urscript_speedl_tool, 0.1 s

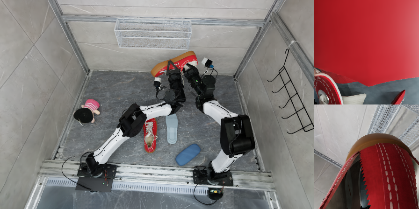R 138 589 647, -48 -23 84, 29 87 41, 0. L 75 614 657, -23 -38 90, -20 -89 -42, 86. Camera 938, 0 83 56, 100 0 0

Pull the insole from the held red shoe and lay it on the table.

speedl(in_tool([0.000, 0.010, 0.001, -0.04, -0.01, 0.01]), a=5) # right
rq_move(198) # right
speedl(in_tool([0.000, 0.000, 0.000, 0.00, 0.00, 0.00]), a=5) # left
rq_move(132) # left
